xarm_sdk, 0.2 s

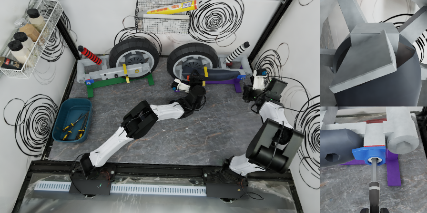R 398 -427 159, 82 8 -56, 3 -99 -10, 10. L 479 -171 147, 100 -5 -3, 3 -1 100, 57. Camera -130 -11 886, 49 2 -87, 3 -100 0
right.set_servo_cartesian([398.1, -427.2, 158.7, -170.2, -55.2, -6.5])
right.set_gripper_position(93)
left.set_servo_cartesian([478.8, -171.1, 146.9, 91.5, -0.7, 87.4])
left.set_gripper_position(548)

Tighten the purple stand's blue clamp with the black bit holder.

right.set_servo_cartesian([403.9, -427.7, 159.2, -146.5, -51.5, -25.1])
right.set_gripper_position(0)
left.set_servo_cartesian([478.8, -171.1, 146.9, 91.5, -0.8, 87.5])
left.set_gripper_position(158)
